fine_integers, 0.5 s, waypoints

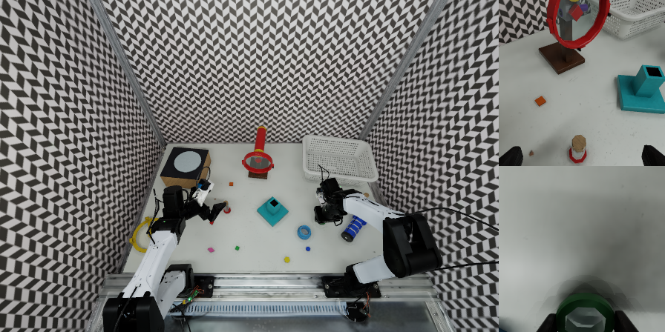R 259 -250 25, 14 2 -99, 12 -99 -1, 44. L 281 203 172, 64 -65 -42, -69 -72 6, 93. Camera -118 68 881, 62 0 -79, 0 -100 0
25938,-25031,2466,-31147,-1829,-2191,4397,28085,20331,17231,21747,-8309,13540,9320

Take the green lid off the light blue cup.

27125,-25138,2121,-31198,-1409,-2763,0,28103,20415,17165,21854,-8287,13560,9320
